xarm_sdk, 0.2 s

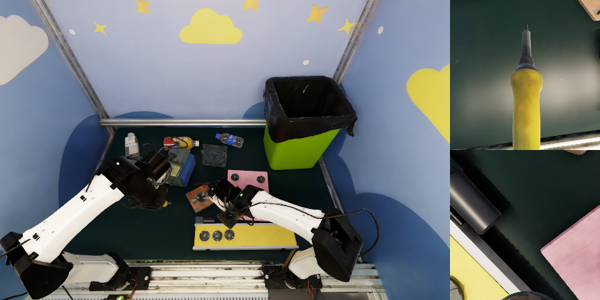R 194 -77 90, 18 20 -96, 75 -66 0, 39. L 190 169 213, 14 -3 -99, -18 -98 0, 14. Camera -121 -53 879, 64 -2 -77, -1 -100 1
right.set_servo_cartesian([194.1, -76.6, 89.6, 179.9, -15.7, 48.9])
right.set_gripper_position(343)
left.set_servo_cartesian([189.8, 169.2, 213.5, 179.8, -8.2, -10.6])
left.set_gripper_position(121)

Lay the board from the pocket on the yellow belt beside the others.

right.set_servo_cartesian([159.9, -107.8, 86.4, 179.8, -15.0, 55.5])
right.set_gripper_position(251)
left.set_servo_cartesian([189.5, 169.1, 213.8, 179.8, -8.2, -10.6])
left.set_gripper_position(3)
